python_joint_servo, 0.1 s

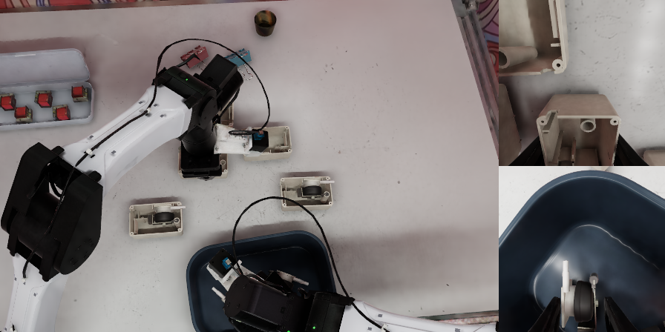R joints 72 79 33 -13 6 23, 110 -18 36, 26 45 -86, 76 -64 -11, 41. L joints -34 129 105 -63 4 54, 361 46 37, -1 -8 -100, -100 -4 1, 56. Camera 10 -15 878, 38 -2 -93, 1 -100 2
right.servo_j([1.260, 1.383, 0.576, -0.233, 0.098, 0.393])
right.gripper.move(0.041)
left.servo_j([-0.596, 2.249, 1.825, -1.108, 0.065, 0.951])
left.gripper.move(0.056)

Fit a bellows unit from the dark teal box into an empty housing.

right.servo_j([1.260, 1.376, 0.586, -0.246, 0.101, 0.394])
right.gripper.move(0.043)
left.servo_j([-0.596, 2.246, 1.835, -1.121, 0.065, 0.951])
left.gripper.move(0.048)
